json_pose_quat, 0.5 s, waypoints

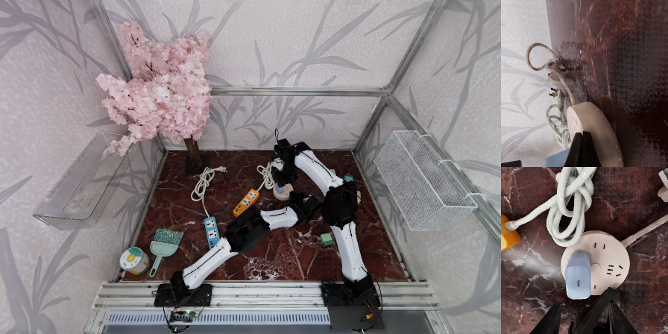R 436 -95 103, 10 5 -99, 47 -88 0, 45. L 424 -149 38, 91 4 -42, -42 -3 -91, 0. Camera -122 64 890, 64 0 -77, 0 -100 0
{"right": {"position": [0.436, -0.095, 0.103], "rotation": [0.012, -0.969, -0.242, -0.056], "gripper": 0.045}, "left": {"position": [0.424, -0.149, 0.038], "rotation": [0.388, -0.613, 0.579, -0.372], "gripper": 0.000}}

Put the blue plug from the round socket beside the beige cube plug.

{"right": {"position": [0.450, -0.081, 0.067], "rotation": [0.015, -0.966, -0.247, -0.067]}, "left": {"position": [0.415, -0.139, 0.011], "rotation": [0.387, -0.610, 0.596, -0.350]}}
